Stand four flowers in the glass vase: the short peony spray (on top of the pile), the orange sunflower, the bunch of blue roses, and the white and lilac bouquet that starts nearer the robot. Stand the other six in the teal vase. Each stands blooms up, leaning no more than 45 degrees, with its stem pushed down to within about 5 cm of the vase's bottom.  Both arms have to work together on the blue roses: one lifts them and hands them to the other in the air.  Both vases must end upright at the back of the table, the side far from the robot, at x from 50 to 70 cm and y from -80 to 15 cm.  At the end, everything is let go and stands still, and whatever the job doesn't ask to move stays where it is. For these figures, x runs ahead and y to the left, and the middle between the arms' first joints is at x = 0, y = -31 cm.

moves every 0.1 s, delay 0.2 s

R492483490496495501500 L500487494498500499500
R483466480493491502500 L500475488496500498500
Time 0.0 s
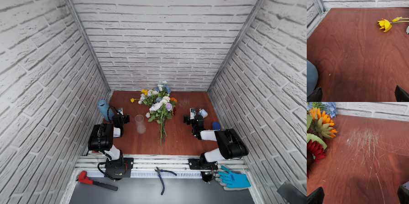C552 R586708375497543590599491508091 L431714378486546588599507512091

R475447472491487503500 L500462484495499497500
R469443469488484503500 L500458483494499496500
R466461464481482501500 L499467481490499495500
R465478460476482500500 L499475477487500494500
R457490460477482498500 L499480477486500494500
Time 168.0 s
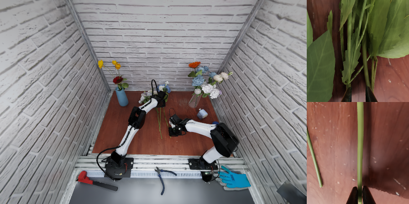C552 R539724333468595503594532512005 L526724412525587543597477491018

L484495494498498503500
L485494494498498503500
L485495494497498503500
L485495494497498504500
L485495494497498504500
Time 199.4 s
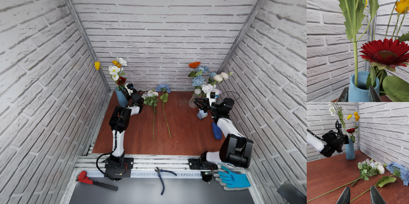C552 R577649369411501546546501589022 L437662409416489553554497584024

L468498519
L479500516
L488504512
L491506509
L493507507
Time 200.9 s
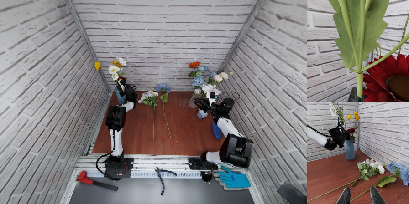C552 R577649369411501546546501589022 L423659417416489554554497584005

L498504500
L499504500
L500504501
L500504501
L501504501
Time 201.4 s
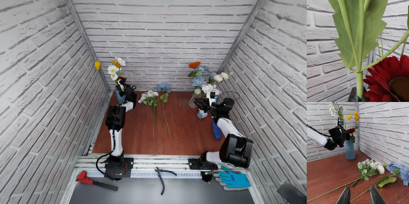C552 R577649369411501546546501589022 L422659417416489553554496584005

L501504500
L501504500
L501504500
L501504500
L501504500
L501504500
L501503500
L501502503498507500496
L500500505497514499496
L500499508496522499496
L501497510495527499496
L503497512494529500496
L505497512493530501496
L508496511492531502496
L510496510492532502496
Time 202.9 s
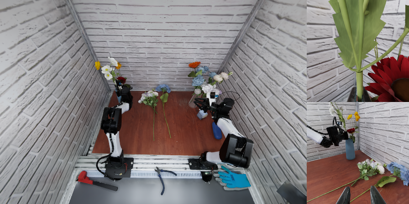C552 R577649369411501546546501589022 L420659420430492571571494570005

L510496508492532503496
L511495507492531503496
L512495506493531503496
L512495504493532503496
L513495503494532504496
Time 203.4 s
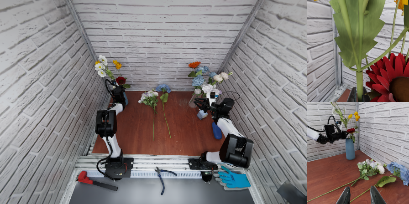C552 R577649369411501546546501589022 L419660425458498591591492542005

L513494503494531504496
L514494503494531505496
L514494503495532505496
L515494503496532504496
L516494503498532503496
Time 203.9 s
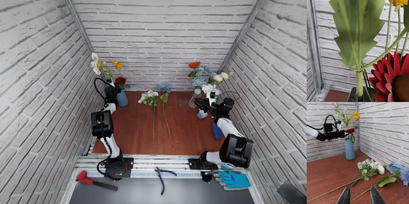C552 R577649369411501546546501589022 L418661428491503600599488509005

L517494502498532502496
L518495502499533501496
L518494501499533501496
L519494500500533500496
L520494497501525502496
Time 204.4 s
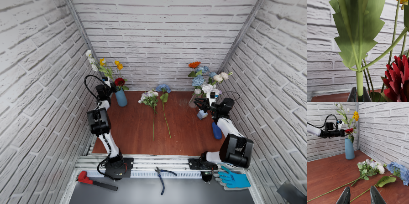C552 R577649369411501546546501589022 L417661431525505597596483477005

L520493494501517503496
L518493493502510504496
L516493494501507504496
L514493495501506504496
L514493496501505504496
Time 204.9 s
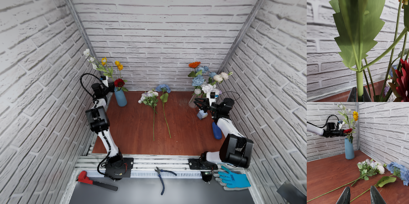C552 R577649369411501546546501589022 L418661432543505590589480459005

L512492496502504504496
L509492497502503503496
L506493497
L504493497
L502493498
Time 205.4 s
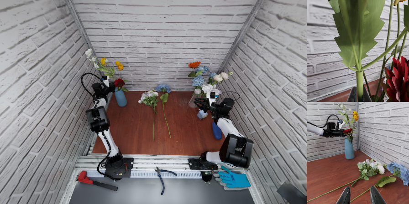C552 R577649369411501546546501589022 L420661431547505588587483455005

L501493498
L500494498
L500494499
L500494499
L499494499
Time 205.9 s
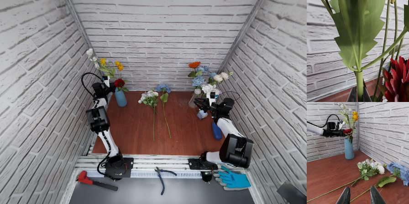C552 R577649369411501546546501589022 L421661431548506588587483454005

L499494499
L499494499
L499494499
L499495499
L499495500
L499495500
L499495500
L499495500
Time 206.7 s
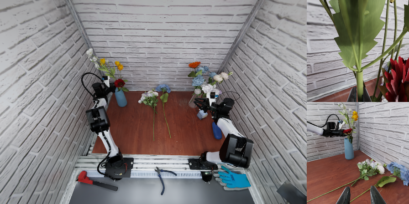C552 R577649369411501546546501589022 L422661430548506588587483454005

L499495500
L499495501
L499496501
L498497501
L498499501
L498500501
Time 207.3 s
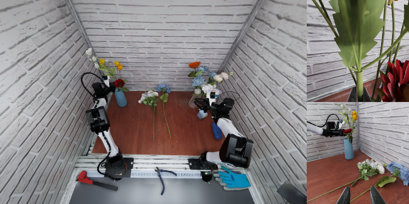C552 R577649369411501546546501589022 L422660430548506588587482454005

L498500501
L499501501
L498501501
L498501501
L498501501
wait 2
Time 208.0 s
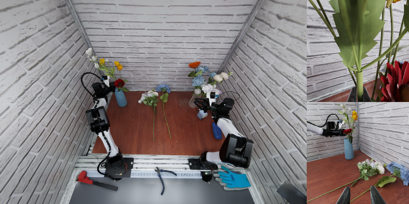C552 R577649369411501546546501589022 L422660430548505588587483453005

hold
L499501501499499500514
L499501501499499500511
L500501501499500500508
hold
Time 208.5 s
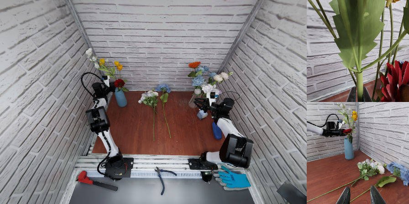C552 R577649369411501546546501589022 L422660430548505588587484454011

hold
hold
hold
hold
L496501491500497500500
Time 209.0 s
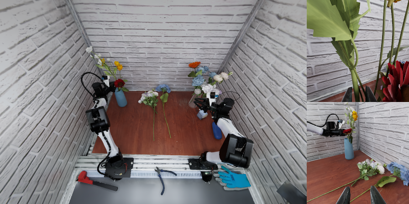C552 R577649369411501546546501589022 L422660430547505588587484454015

L491501481500494501500
L490501470500489504500
L488498463502485507500
L489495461503481511500
L492496462503480513500
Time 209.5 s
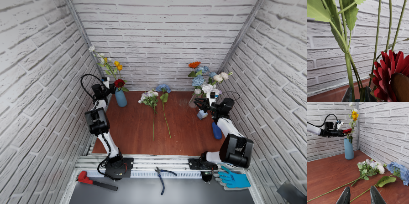C552 R577649369411501546546501589022 L421661425543508590590483459015

L507500465498481513500
L520503468493482513500
L544508472485485511500
L560514474478487510500
L566522474473487508500
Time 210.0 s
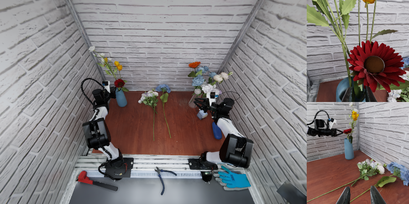C552 R577649369411501546546501589022 L424656410522513597598497478015

L564530473468486508500
L558531475468485508500
L553527475469485508500
L550534479471485504500
L550545486470485502500
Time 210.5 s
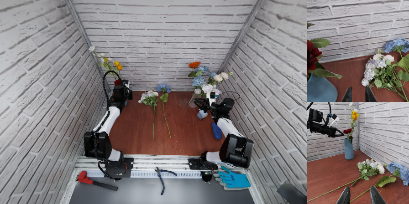C552 R577649369411501546546501589022 L459656400515539591598504482015

L551564496470487498500
L552573502471489495500
L553573505473490492506
L556566508476490490506
L560561509478491488507
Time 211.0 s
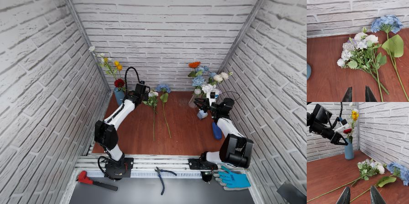C552 R577649369411501546546501589022 L485669397510566575599499488016

L563560508479492487500
L561560506479493487500
L559561504478494488500
L550561503480495490500
L542562503482496492500
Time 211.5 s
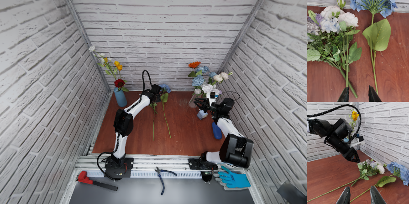C552 R577649369411501546546501589022 L511688403516580558599483495024

L527563502486497495500
L517562503490497497500
L508546500493497499500
L505530500496498499500
L503521498497498500500
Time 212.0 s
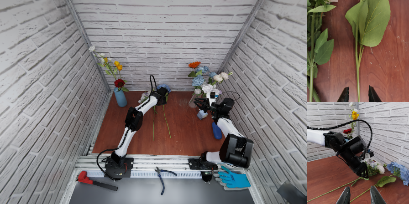C552 R577649369411501546546501589022 L525706406522586547597475501024

L502519498497499500500
L501520497496499501500
L501520496496499501500
L501519496496499501500
L501515497497499501500
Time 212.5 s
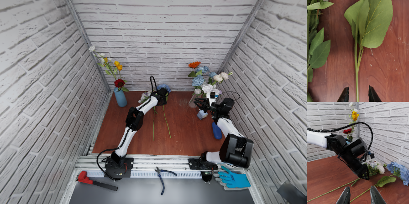C552 R577649369411501546546501589022 L525708407522586547597474502024

L501509497
L500504498
L499502499
hold
hold
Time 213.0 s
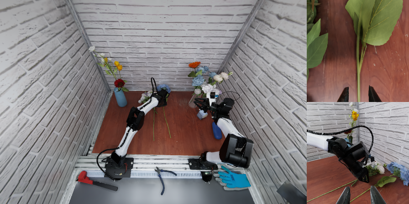C552 R577649369411501546546501589022 L526712406521587544597475504024

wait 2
L501505504
L504511507
L506519512
L508522516
L508515516
